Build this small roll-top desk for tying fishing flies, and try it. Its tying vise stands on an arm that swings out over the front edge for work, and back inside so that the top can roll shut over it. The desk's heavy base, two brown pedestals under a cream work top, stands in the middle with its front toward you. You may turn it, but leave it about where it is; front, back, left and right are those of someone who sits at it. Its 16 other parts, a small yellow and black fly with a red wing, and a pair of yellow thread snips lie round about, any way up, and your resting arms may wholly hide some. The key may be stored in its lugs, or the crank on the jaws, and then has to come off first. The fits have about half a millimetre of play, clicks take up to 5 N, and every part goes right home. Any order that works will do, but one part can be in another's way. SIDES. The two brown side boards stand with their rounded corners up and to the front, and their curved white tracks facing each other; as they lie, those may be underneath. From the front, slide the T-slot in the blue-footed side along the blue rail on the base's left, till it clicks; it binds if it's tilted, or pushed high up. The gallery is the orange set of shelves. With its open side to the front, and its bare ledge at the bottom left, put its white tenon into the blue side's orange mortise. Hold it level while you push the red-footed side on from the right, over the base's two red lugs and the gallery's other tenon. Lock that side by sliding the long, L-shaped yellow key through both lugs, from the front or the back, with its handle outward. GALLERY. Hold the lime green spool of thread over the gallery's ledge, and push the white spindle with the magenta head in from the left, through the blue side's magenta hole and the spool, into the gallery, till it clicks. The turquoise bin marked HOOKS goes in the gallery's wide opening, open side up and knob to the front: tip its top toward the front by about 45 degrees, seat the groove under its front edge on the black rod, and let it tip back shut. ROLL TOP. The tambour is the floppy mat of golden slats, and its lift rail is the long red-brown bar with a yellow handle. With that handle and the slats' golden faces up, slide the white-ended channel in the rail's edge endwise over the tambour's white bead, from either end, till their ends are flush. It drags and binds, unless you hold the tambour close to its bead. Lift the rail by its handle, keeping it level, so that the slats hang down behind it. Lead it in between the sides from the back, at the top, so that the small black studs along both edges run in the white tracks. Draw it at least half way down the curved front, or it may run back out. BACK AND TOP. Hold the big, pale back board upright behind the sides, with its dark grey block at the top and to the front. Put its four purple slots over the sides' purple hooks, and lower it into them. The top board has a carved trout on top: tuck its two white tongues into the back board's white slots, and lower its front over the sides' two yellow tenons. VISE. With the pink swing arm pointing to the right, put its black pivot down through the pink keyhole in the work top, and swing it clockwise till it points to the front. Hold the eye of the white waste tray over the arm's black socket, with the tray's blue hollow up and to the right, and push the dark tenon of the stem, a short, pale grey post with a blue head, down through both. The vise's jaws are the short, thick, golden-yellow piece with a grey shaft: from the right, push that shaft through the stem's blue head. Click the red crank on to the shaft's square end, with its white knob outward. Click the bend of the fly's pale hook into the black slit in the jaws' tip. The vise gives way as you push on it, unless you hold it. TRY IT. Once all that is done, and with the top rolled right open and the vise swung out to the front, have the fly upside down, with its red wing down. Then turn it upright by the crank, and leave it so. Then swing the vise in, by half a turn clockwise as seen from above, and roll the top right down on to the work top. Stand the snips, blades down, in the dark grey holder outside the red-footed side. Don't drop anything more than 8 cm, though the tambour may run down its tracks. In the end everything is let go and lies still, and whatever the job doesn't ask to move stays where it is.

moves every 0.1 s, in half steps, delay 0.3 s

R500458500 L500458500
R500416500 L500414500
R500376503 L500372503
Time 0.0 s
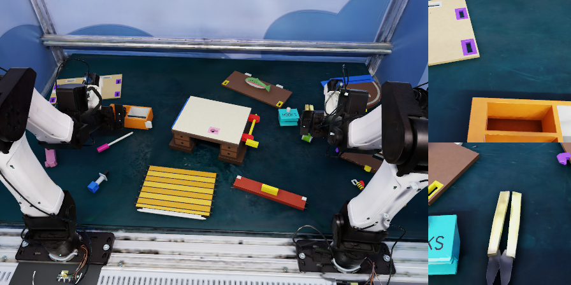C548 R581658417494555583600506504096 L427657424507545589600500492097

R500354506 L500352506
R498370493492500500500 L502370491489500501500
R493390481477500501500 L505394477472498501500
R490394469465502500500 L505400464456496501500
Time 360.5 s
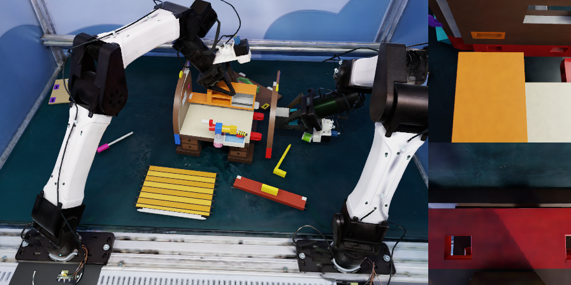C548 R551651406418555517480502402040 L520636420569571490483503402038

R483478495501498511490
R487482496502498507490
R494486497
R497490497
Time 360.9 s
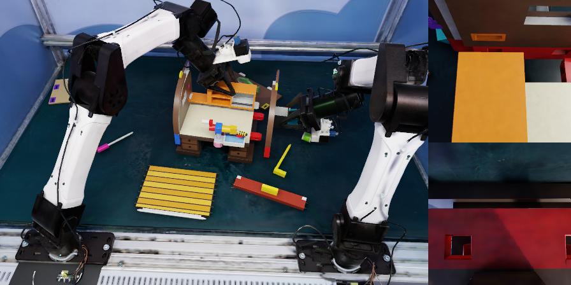C548 R549650406416552517481501402040 L520636420569571490483503402038

R499492499
R501494499
hold
hold
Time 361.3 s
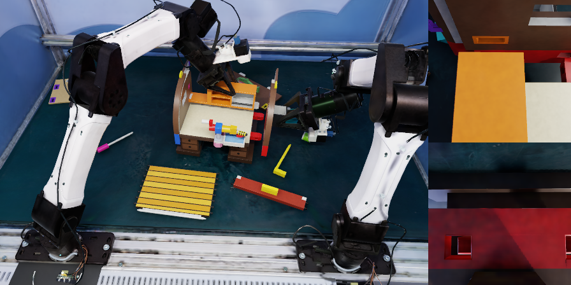C548 R548649406415550517481500402040 L520636420569571490483503402038

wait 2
R499500499
R496500496
R496500496
R496502499
hold
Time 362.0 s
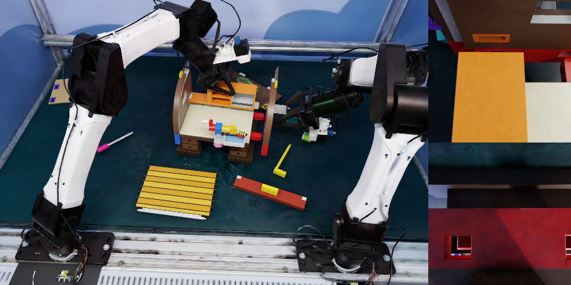C548 R548648406415550517481501402040 L520636420569571490483503402038

R500504503
R500504503
R500504503
hold
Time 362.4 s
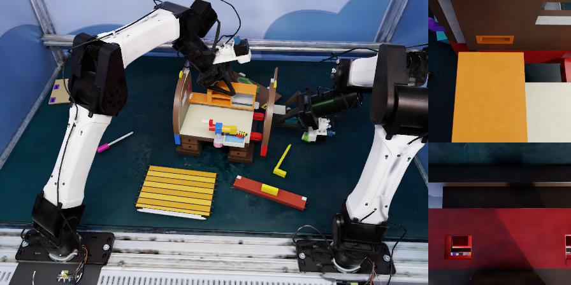C548 R547648405415550517481501402040 L520636420569571490483503402038

hold
hold
hold
R500502500
R497504500
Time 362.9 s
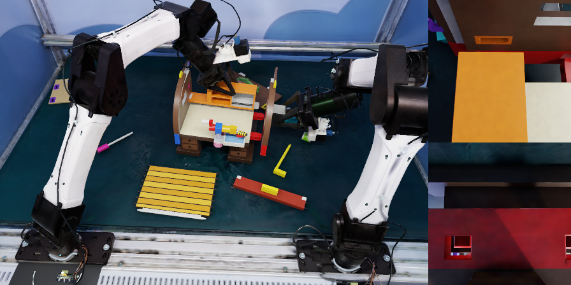C548 R547648405415550517481501402040 L520636420569571490483503402038

R496504502
R493504502
R493502502
R494502503
R493500505
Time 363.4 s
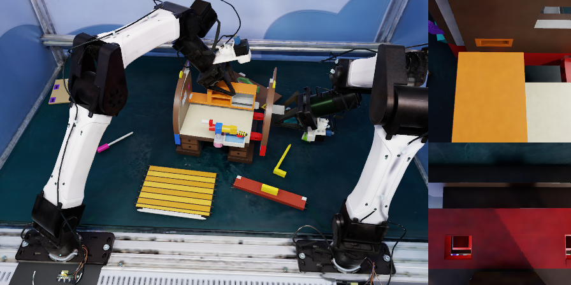C548 R547648405415550517481501402040 L520636420569571490483503402038

R492500503
R492500503
R492498503
R492498500
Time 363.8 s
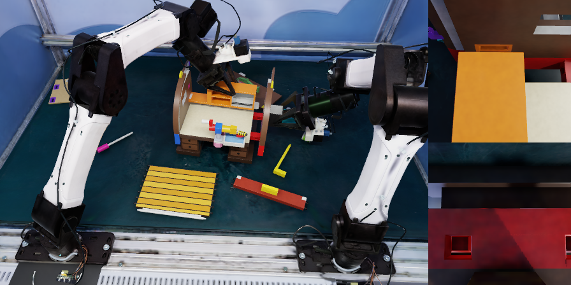C548 R545649406415550517481501402040 L520636420569571490483503402038

R492498500
R492498500
R492498500
R494498500
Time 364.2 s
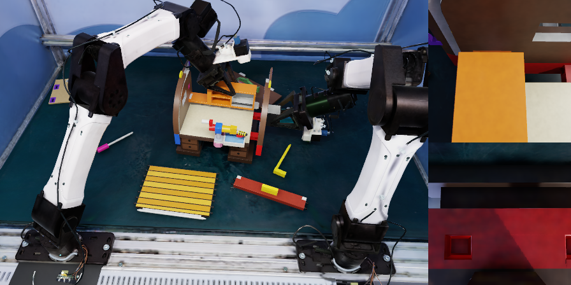C548 R544649406415550517481501402040 L520636420569571490483503402038

R497498500
hold
hold
hold
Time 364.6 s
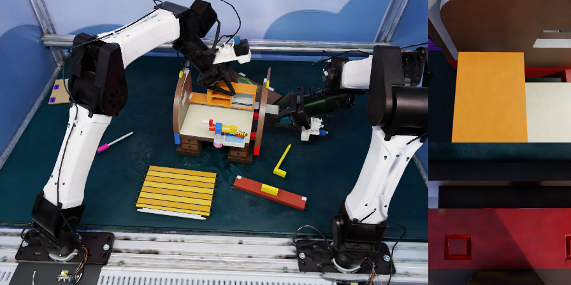C548 R543649406415550517481501402040 L520636420569571490483503402038

L499500501501500501490
L499498501
R496498499
R492498500
R487498502
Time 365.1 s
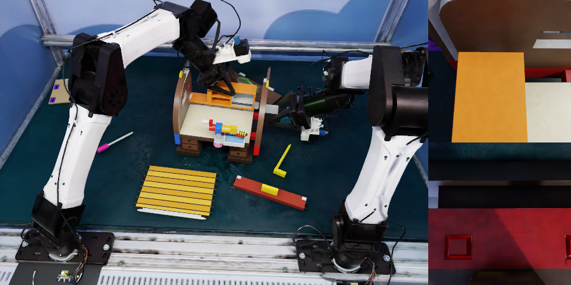C548 R543649406415550517481501402040 L520636420569571490483503402038

R485498502
R482498502
R482498502
R479498502
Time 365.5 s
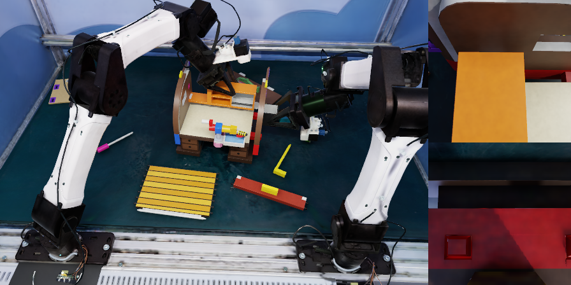C548 R542649407416551517480501402040 L520636420569571490483503402038

R476498503
R477498501
R480500501500496506490
R483500501500494506490
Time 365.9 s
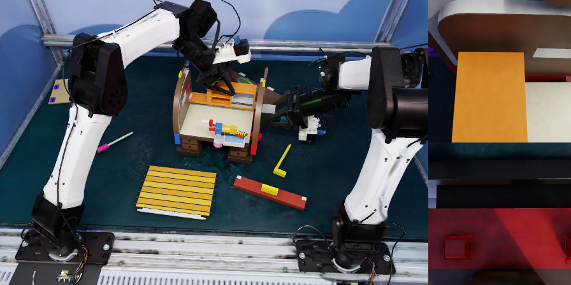C548 R541649407416552518479501402040 L520636420569571490483503402038

R487500499500496506490
R490500499500496506490
R490500499500496506490
R490500499500496506490
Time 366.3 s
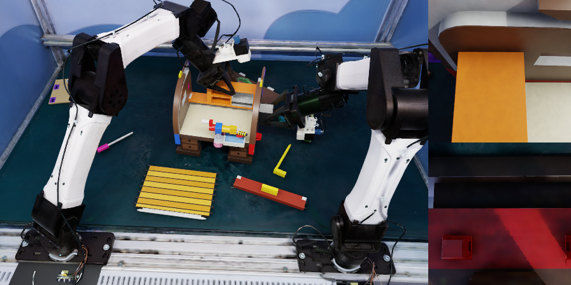C548 R540649407417552518480501402040 L520636420569571490483503401038

R490500499499496504490
R492500500499496504490
R493500499499496504490
R493500499
R493500499
R494498500
R494498500
R494500500
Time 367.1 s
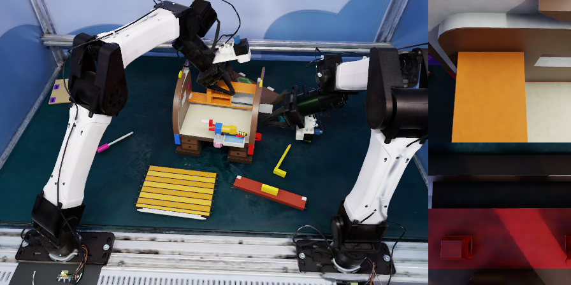C548 R539649407416551517480501402040 L520636420569572490483503402038

R494498500
R494500500
R494498500
R494498500
R494498500
R496500499
R494500500499498501514 L499502501500498500514
R494498500499498501514 L499502501500498500514
R496498499499498501513 L500502500500498500513
R510506507 L503498497
R516510509498506493500 L504498496
R515510508498506493500 L503498494
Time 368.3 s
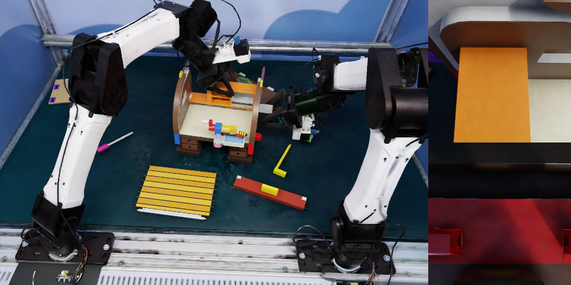C548 R537648406414548515483501401052 L520636420568573492483504401050

R513508506498506493500 L503498494
R513508506498506493500 L501498493
R513506506500504494500 L503494494
R510504504 L503492494
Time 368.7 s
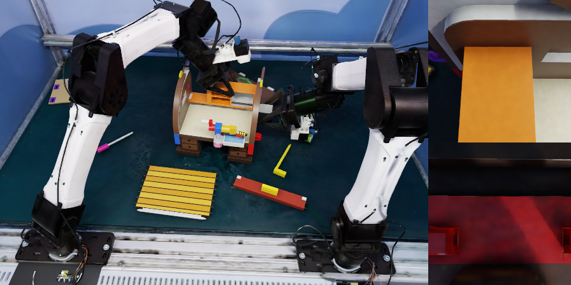C548 R536648406413548515484501401052 L520637421568573492484505401050

R504504501 L503490497
L501490499
L501492499
L501492499
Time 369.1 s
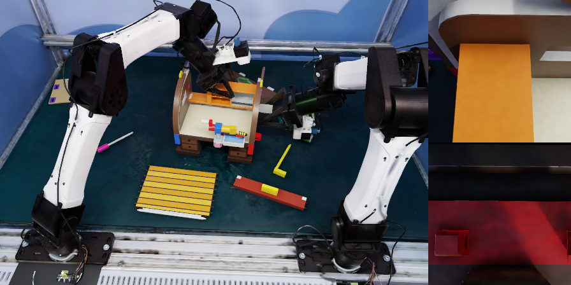C548 R538648407415549516482501402052 L520637420568572491484503401050

L500492500
L500494500
L500494500
L500494500
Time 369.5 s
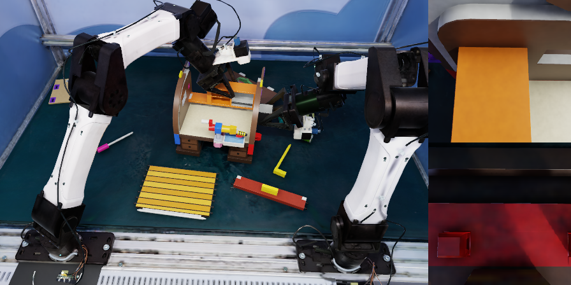C548 R538648407415550516482501402052 L520637420569572491484503401050

L499494501
L499496501
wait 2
R524488495499500499500 L499496501
R549476490 L497494500
R569462489499502499500 L494492500
R575450489 L494492500
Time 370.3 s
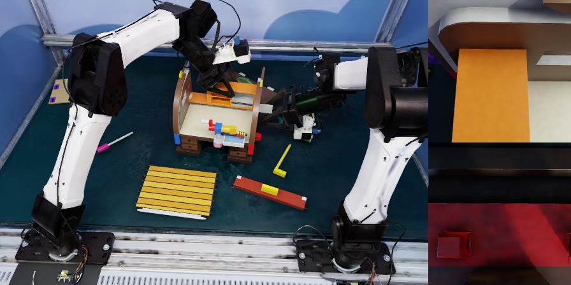C548 R538648407415550516482501402052 L520637420569572491484503401051

R565454478508494500500 L493492502
R558462469517486499500 L492490503
R541478464530480497500 L492490503
R528486466539476495500 L489490503
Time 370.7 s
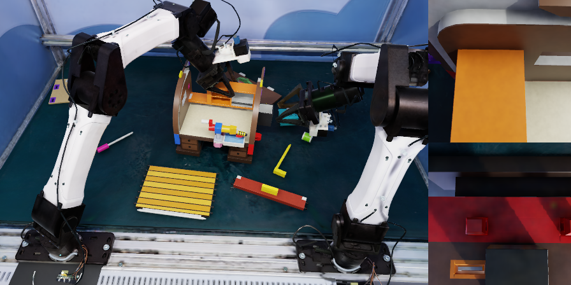C548 R549644407417552519479502402052 L520636420569572491484503401051

R517490469546472493500 L488492505
R514494470549472493500 L486492506
R513494468551472492500 L486492506
R511492470553474492500 L488490505
